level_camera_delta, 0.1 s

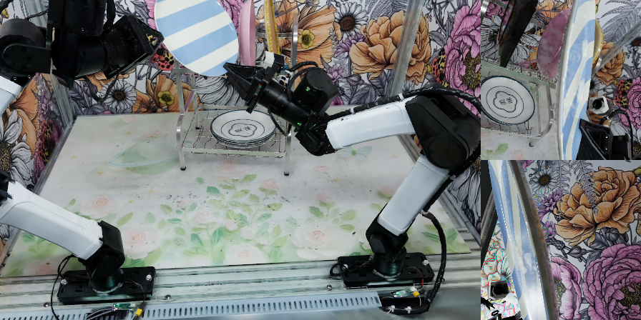R -26 366 797, -84 -43 33, -33 89 31, 4. L -163 273 706, 44 24 87, 78 -58 -23, 36. Camera 763, -1 61 80, 100 1 0

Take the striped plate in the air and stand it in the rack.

R500500500500500500496 L504500502499501500501
